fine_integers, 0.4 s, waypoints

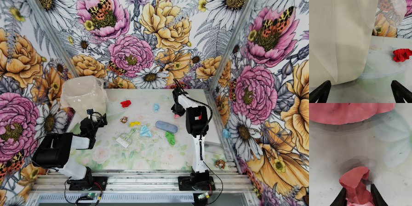R 466 -255 18, 12 -10 -99, -58 -81 2, 34. L 398 327 103, 96 8 -26, 9 -100 4, 94. Camera -130 -72 878, 64 0 -77, 0 -100 0
46566,-25465,1824,29234,-9405,2179,3407,39838,32718,10320,-24738,-1475,-18903,9379

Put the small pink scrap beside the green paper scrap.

36928,-19558,9292,30882,-4032,2504,0,39842,32719,10331,-24734,-1475,-18907,9380
